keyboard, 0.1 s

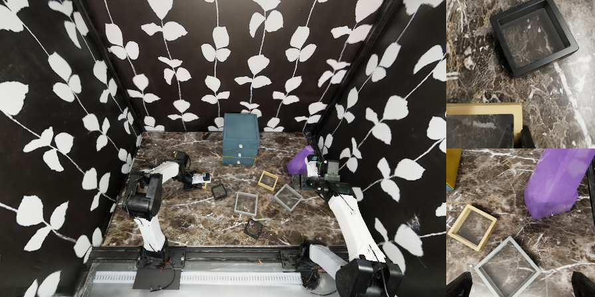R 378 733 407, 0 79 61, 100 0 0, 95. L -113 876 439, 54 84 1, -3 3 -100, 7. Camera 907, 1 78 62, 100 -1 0

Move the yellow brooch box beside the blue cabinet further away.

L> x7
